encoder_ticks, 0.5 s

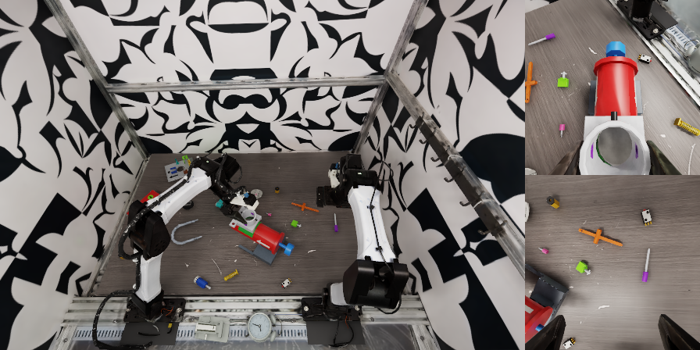R joints -7 81 83 -73 -8 -4, 302 -314 215, 33 9 -94, 0 -100 -10, 82. L joints -34 118 110 -77 45 86, 271 -21 182, -35 -61 -71, -86 51 -1, 53. Camera -133 -87 921, 62 1 -78, 0 -100 -2
1973,2973,2992,1217,1963,2000,82,1664,3388,3299,1168,2558,3029,53

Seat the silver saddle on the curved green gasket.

1973,2973,2992,1217,1963,2000,83,1662,3384,3283,1180,2552,3032,13
